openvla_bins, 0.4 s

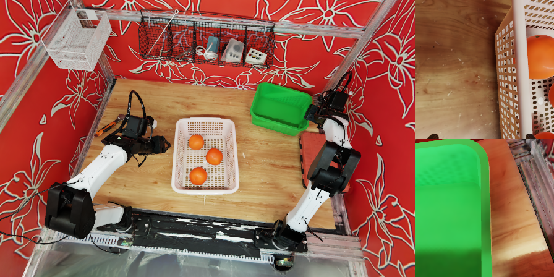R 478 -105 1049, 11 -16 98, 92 39 -4, 61. L -190 33 962, 40 6 92, 91 -14 -39, 56. Camera 971, 2 -51 -86

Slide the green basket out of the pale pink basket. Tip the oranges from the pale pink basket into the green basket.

132 125 132 124 124 130 166 140 133 126 98 139 129 153
